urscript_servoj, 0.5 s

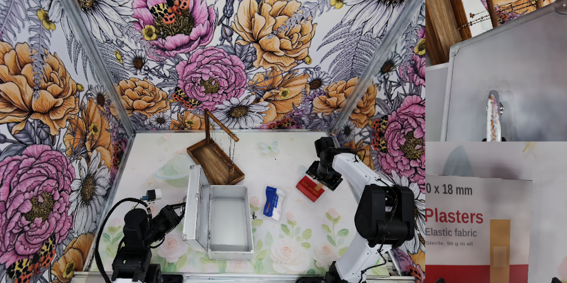R joints -3 108 80 -53 15 43, 379 -367 90, 15 -27 -95, -74 -67 8, 75. L joints 0 23 18 -15 40 -58, 215 194 200, 71 -65 -27, -2 -40 92, 8. Camera -71 75 892, 64 3 -77, 2 -100 -3
servoj([-0.0561, 1.8795, 1.3924, -0.9181, 0.2629, 0.7471]) # right
rq_move(49) # right
servoj([-0.0017, 0.4036, 0.3109, -0.2676, 0.6963, -1.0138]) # left
rq_move(233) # left

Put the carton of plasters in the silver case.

servoj([0.1666, 2.1342, 1.6834, -1.1172, 0.6308, 0.9313]) # right
rq_move(50) # right
rq_move(255) # left
